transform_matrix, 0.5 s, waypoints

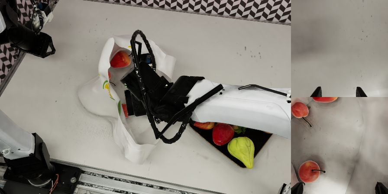R 237 63 105, 56 30 -77, 41 -91 -5, 83. L 344 403 117, 47 -8 -88, -18 -98 0, 39. Camera -129 -12 690, 53 11 -84, 20 -98 -1
right matrix: 0.718 0.410 0.563 0.237 0.287 -0.911 0.298 0.063 0.635 -0.052 -0.771 0.105; gripper: 0.083
left matrix: 0.864 -0.180 0.471 0.344 -0.159 -0.984 -0.085 0.403 0.478 -0.002 -0.878 0.117; gripper: 0.039

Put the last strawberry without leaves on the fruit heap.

right matrix: 0.567 -0.174 0.805 0.337 -0.397 -0.914 0.082 0.146 0.721 -0.366 -0.588 0.082; gripper: 0.084
left matrix: 0.857 -0.188 0.479 0.346 -0.164 -0.982 -0.092 0.403 0.488 0.000 -0.873 0.120; gripper: 0.040
